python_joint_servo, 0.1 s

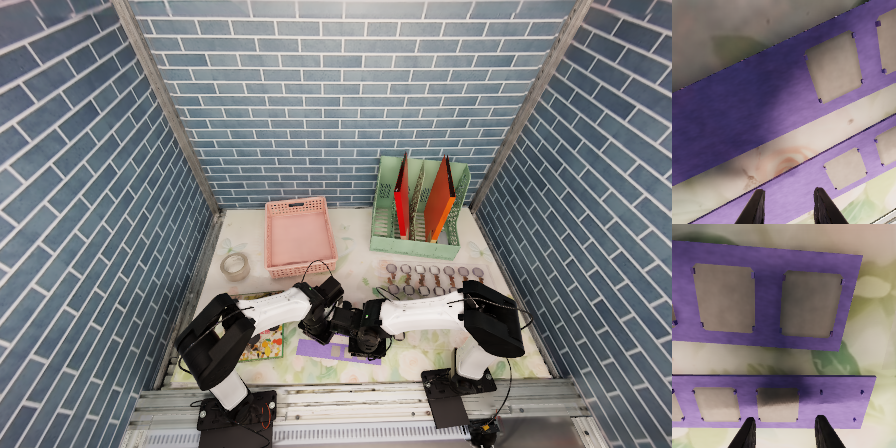R joints 68 95 55 -48 0 79, 104 -53 30, 0 0 -100, -21 -98 0, 35. L joints -51 95 54 -44 10 -12, 157 65 33, -9 -16 -98, -62 -76 18, 29. Camera -139 68 891, 66 -8 -75, -11 -99 1
right.servo_j([1.179, 1.666, 0.952, -0.835, 0.000, 1.386])
right.gripper.move(0.035)
left.servo_j([-0.891, 1.665, 0.934, -0.766, 0.177, -0.218])
left.gripper.move(0.029)

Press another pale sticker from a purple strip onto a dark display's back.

right.servo_j([1.191, 1.686, 0.954, -0.791, 0.002, 1.406])
right.gripper.move(0.036)
left.servo_j([-0.880, 1.526, 0.804, -0.669, 0.241, -0.268])
left.gripper.move(0.022)
